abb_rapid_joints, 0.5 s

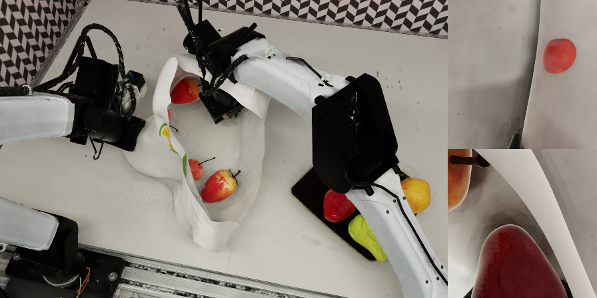R joints 48 146 131 -60 11 3, 389 87 26, 31 4 -95, 65 -74 18, 53. L joints -3 77 30 -13 4 7, 289 274 24, 48 -11 -87, -22 -98 0, 2. Camera -129 -12 690, 53 11 -84, 20 -98 -1
T_ROB_R: MoveAbsJ [48.4,146.0,131.1,-60.0,11.0,3.3], vmax, fine, tool0;
T_ROB_R: g_MoveTo 52.6;
T_ROB_L: MoveAbsJ [-3.5,77.1,29.9,-12.9,3.8,7.5], vmax, fine, tool0;
T_ROB_L: g_MoveTo 2.2;

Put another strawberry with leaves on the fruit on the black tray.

T_ROB_R: MoveAbsJ [57.9,136.9,126.9,-64.8,14.2,11.9], vmax, fine, tool0;
T_ROB_R: g_MoveTo 46.6;
T_ROB_L: g_MoveTo 0.0;
